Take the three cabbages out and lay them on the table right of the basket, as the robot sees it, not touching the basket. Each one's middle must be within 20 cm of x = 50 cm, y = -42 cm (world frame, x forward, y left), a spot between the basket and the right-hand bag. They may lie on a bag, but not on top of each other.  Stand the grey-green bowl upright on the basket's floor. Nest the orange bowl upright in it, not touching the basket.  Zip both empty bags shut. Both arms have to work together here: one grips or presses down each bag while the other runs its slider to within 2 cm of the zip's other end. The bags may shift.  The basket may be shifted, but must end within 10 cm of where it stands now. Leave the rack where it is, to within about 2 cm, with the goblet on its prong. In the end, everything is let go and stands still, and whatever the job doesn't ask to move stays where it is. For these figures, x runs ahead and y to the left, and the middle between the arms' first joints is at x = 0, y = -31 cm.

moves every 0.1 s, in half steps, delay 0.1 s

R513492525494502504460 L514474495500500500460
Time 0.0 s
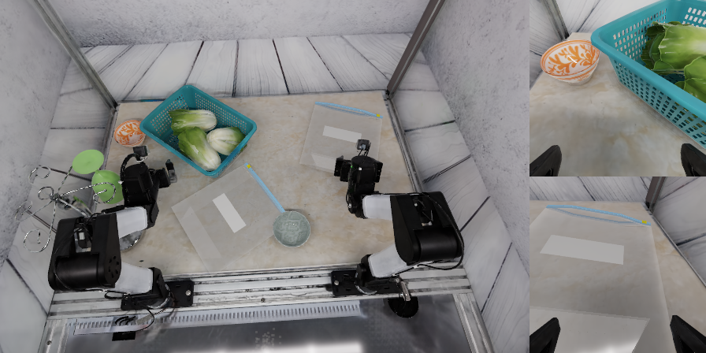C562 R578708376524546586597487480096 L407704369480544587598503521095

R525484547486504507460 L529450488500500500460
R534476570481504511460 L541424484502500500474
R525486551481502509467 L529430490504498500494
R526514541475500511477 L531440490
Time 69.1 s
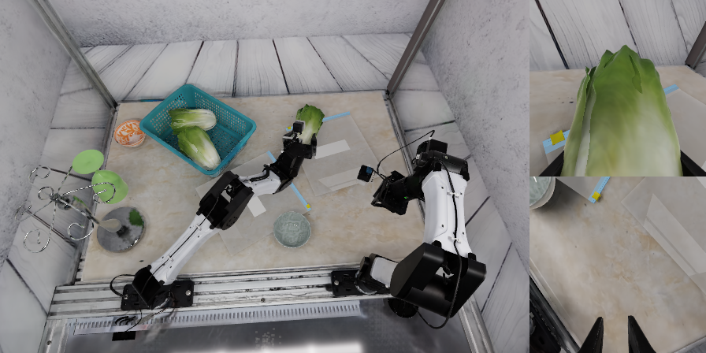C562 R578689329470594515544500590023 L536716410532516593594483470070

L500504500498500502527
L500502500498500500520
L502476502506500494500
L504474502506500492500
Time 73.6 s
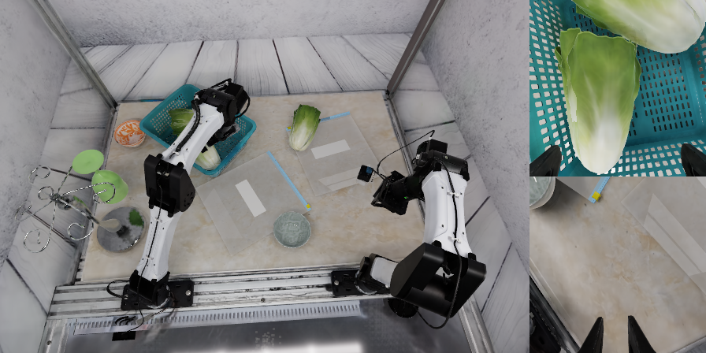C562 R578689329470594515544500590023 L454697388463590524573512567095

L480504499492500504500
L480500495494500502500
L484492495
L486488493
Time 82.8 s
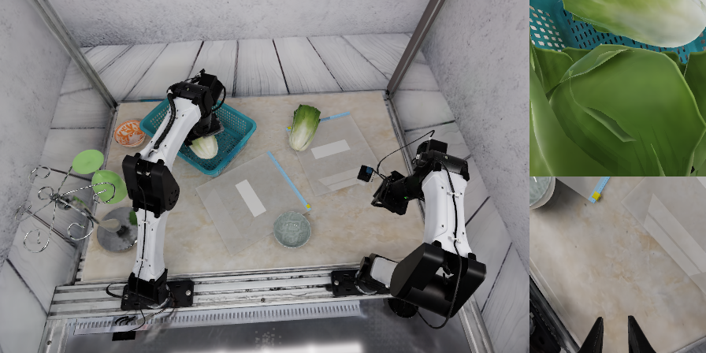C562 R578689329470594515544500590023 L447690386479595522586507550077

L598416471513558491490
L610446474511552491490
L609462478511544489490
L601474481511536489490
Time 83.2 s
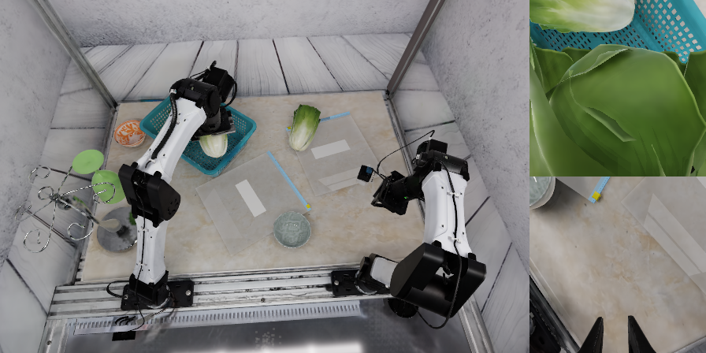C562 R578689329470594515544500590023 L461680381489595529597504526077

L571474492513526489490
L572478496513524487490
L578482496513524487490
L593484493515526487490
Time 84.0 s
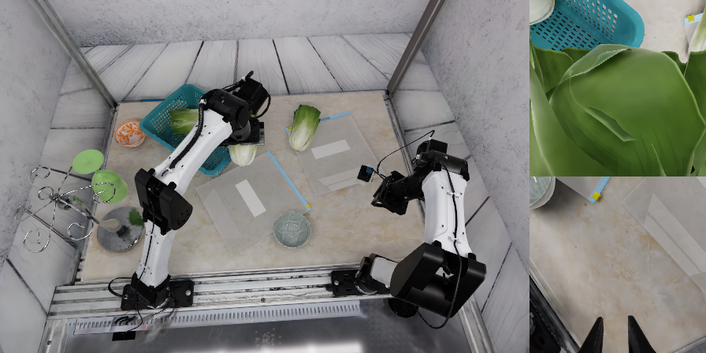C562 R578689329470594515544500590023 L485682375501594533600498501077

L574506502513524487490
L574516502509524488490
L570530506505524490490
L570556504500526494490
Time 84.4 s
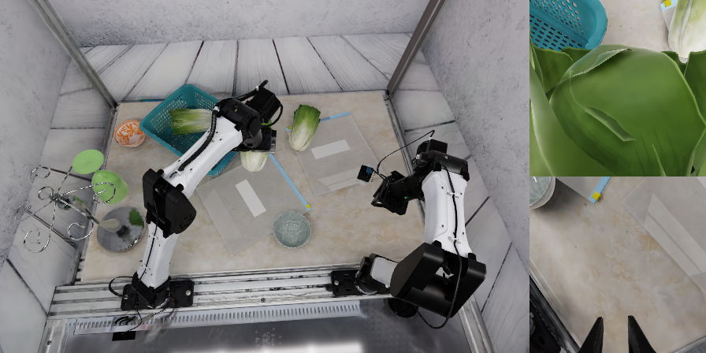C562 R578689329470594515544500590023 L493684373506594534600496492077

L558560505498522498490
L546582505492520502490
L534592506490518503490
L528598508490518505490
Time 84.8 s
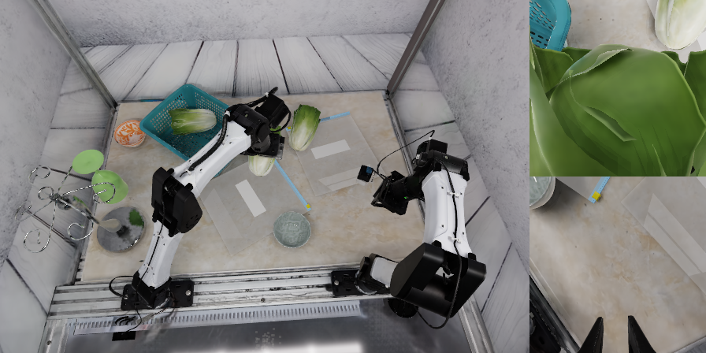C562 R578689329470594515544500590023 L499692372508595531599497484077

L524584505492516504490
L522578505492516502490
L520568505494514500490
L520562507494514500490
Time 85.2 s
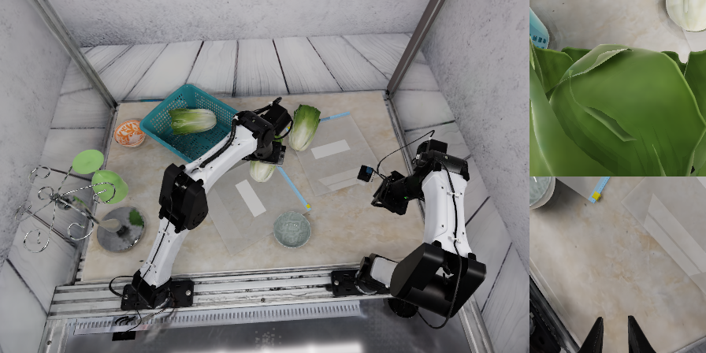C562 R578689329470594515544500590023 L500703372505597525598500479077

L518560507494512500490
L516556505494510500490
L516546505496510498490
L516538507498508496490
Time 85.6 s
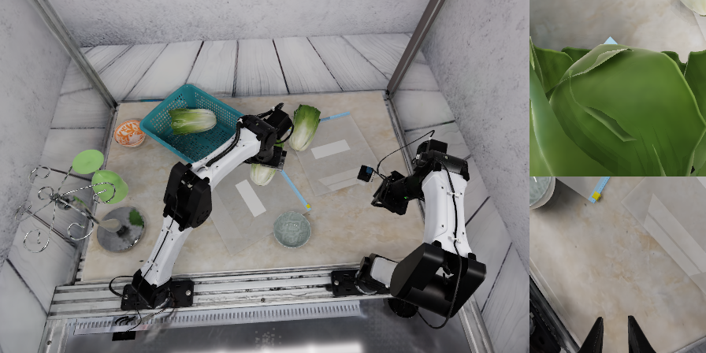C562 R578689329470594515544500590023 L500709372504598521597502476077

L514536507498508496490
L514542503498508498490
L512548501496508500490
L512544501496508500490
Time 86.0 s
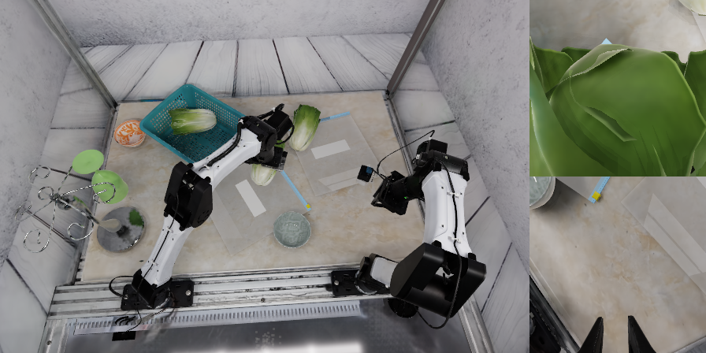C562 R578689329470594515544500590023 L501710372504598521597501474077

L510538503496506498490
L512530503498506498490
L512524503498506496490
L512524503498506496490
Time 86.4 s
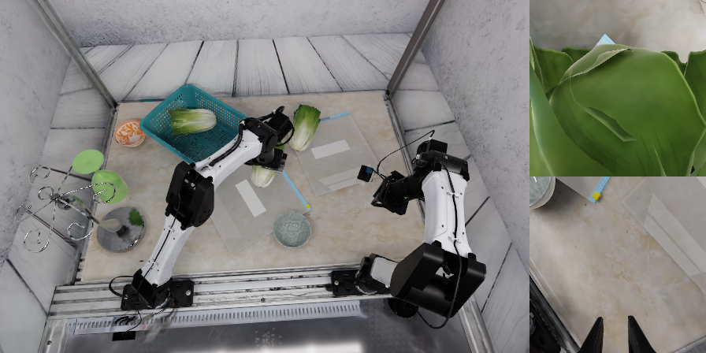C562 R578689329470594515544500590023 L501713372503598520596502473077

L512524505
L510522503
L506518500
L502510498
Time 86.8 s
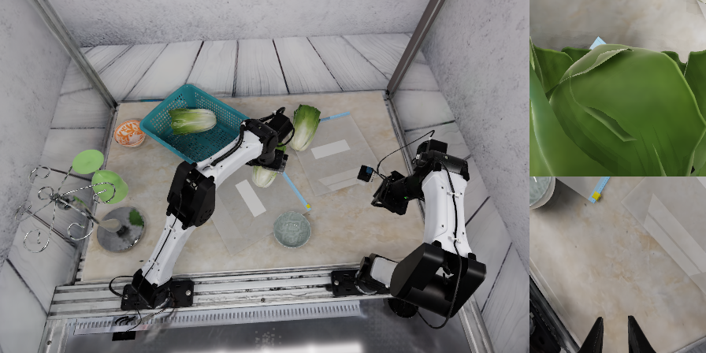C562 R578689329470594515544500590023 L502715372505598519596501471077

hold
hold
hold
hold
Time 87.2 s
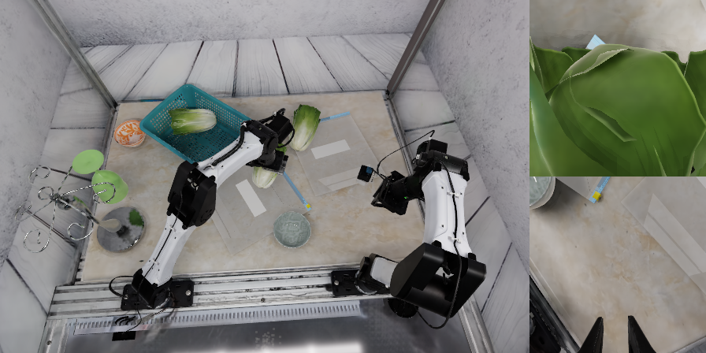C562 R578689329470594515544500590023 L502716372505598519596501471077

hold
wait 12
L500496500500500500521
L500496500500500500521
L500496500500500500517
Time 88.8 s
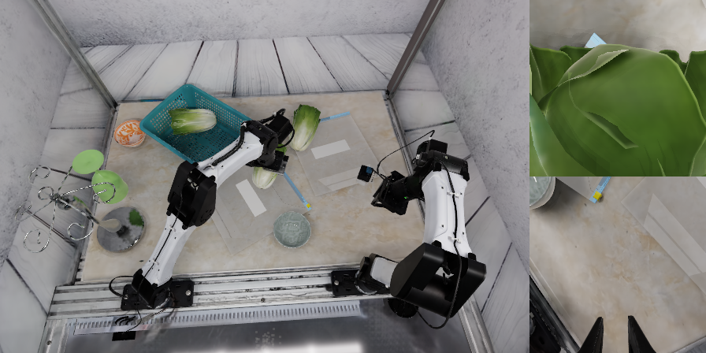C562 R578689329470594515544500590023 L502716372505598519596501471087

L500496502
L498496504
L500496504
L494448504512512505500
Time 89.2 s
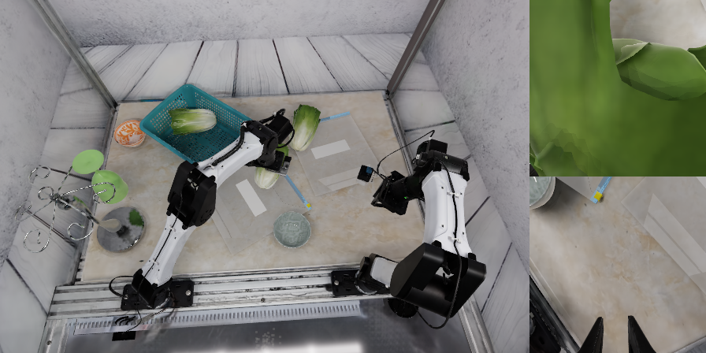C562 R578689329470594515544500590023 L502716372506598518596500470095

L490400499518524507500
L478358505526536509500
L471326512534542510500
L452336527535546512500
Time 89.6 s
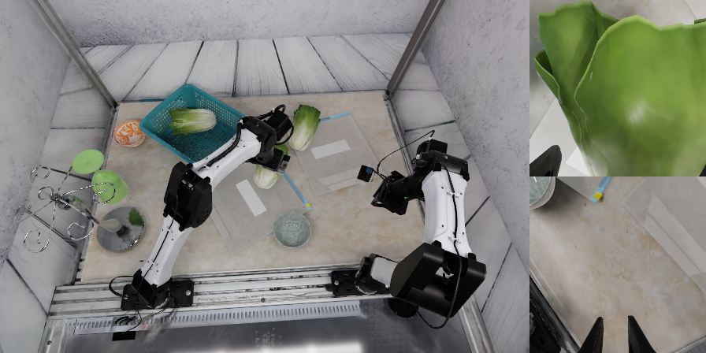C562 R578689329470594515544500590023 L500707371505597522592504460095

L434366538531548518500
L419418548523544523500
L407454561517538525500
L407472561513534525500
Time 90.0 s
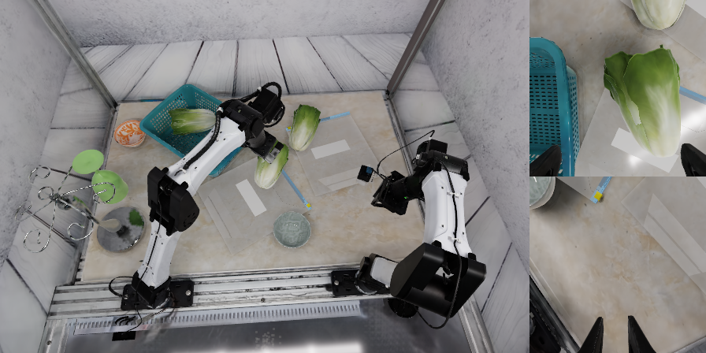C562 R578689329470594515544500590023 L493687376507594534580515442095

L437474545511526517500
L445474545513526515500
L443478549513528515500
L433480558513530515500
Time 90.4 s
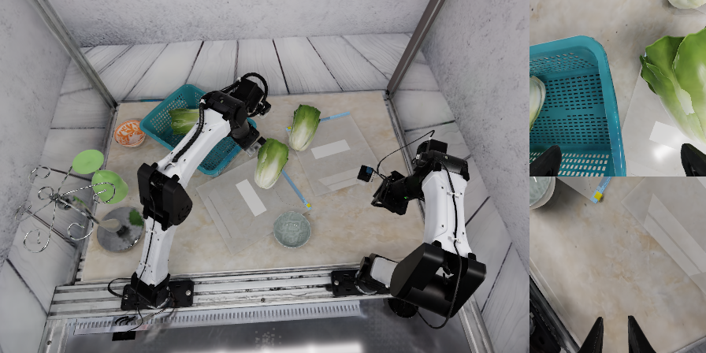C562 R578689329470594515544500590023 L482687382503594535570523432095

L439480555513522511500
L441480559516522509500
L447482561516526509500
L440484567515530511500
